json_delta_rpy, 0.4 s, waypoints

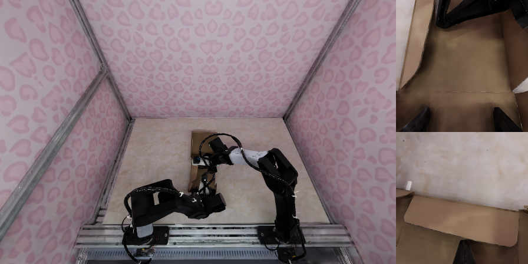R 324 54 41, 2 66 -75, 98 12 13, 0. L 212 40 15, 76 -5 -65, -6 -100 0, 70. Camera -113 73 892, 63 0 -77, 0 -100 0

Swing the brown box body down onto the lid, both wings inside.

{"right": {"position": {"x": -2.3, "y": 18.6, "z": 4.7}, "rotation": {"roll": -0.6, "pitch": 0.7, "yaw": -0.1}}, "left": {"position": {"x": -3.4, "y": 4.8, "z": -8.7}, "rotation": {"roll": 0.8, "pitch": 1.9, "yaw": -0.2}}}
